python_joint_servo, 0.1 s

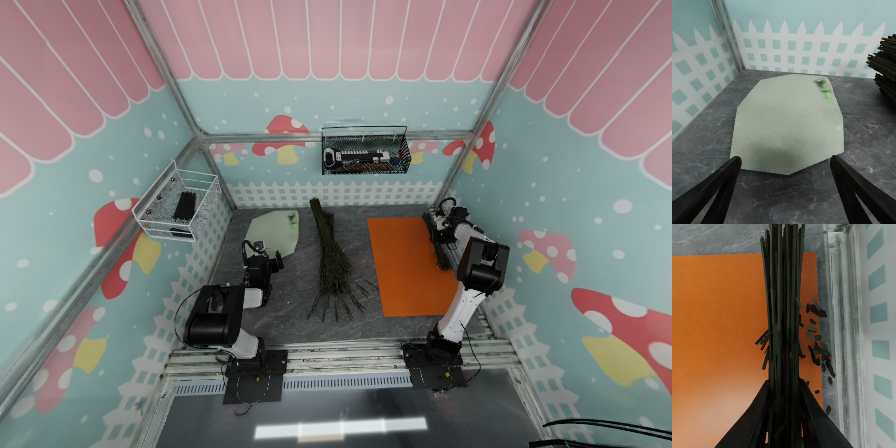R joints -21 117 85 -30 -9 -17, 467 -458 60, 48 -2 -88, -4 -100 0, 28. L joints -3 89 21 45 -10 -5, 384 319 84, 91 14 -38, 16 -99 1, 93. Camera -126 55 884, 65 -4 -76, -5 -100 2
right.servo_j([-0.362, 2.042, 1.483, -0.524, -0.161, -0.297])
right.gripper.move(0.028)
left.servo_j([-0.053, 1.547, 0.364, 0.790, -0.179, -0.079])
left.gripper.move(0.093)

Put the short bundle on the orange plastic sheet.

right.servo_j([-0.346, 2.071, 1.446, -0.462, -0.170, -0.297])
right.gripper.move(0.000)
